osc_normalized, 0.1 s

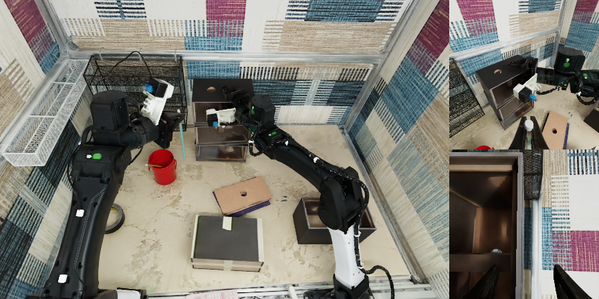R 572 24 337, 85 52 1, -1 0 100, 60. L 362 156 444, 68 -69 -25, -71 -71 1, 4. Camera -118 92 888, 64 -7 -77, -7 -100 3

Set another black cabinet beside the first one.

[-0.002, 0.001, 0.002, -0.004, -0.001, 0.003, -0.29, 0.000, 0.000, 0.000, 0.000, 0.000, 0.000, 1.00]
